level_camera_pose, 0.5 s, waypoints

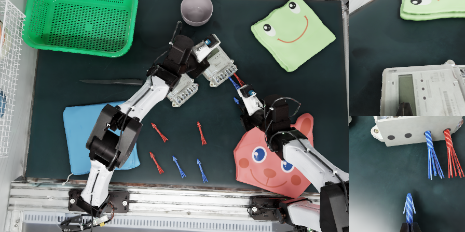R 233 913 157, -37 77 52, 85 5 53, 5. L 113 877 331, 68 57 45, 54 1 -84, 0. Camera 940, 0 99 13, 100 0 0
R558728289463577552585505553005 L528719333568557545554501416000

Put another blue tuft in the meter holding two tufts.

R552727302456571556579501561000 L528721332568559543554500416000
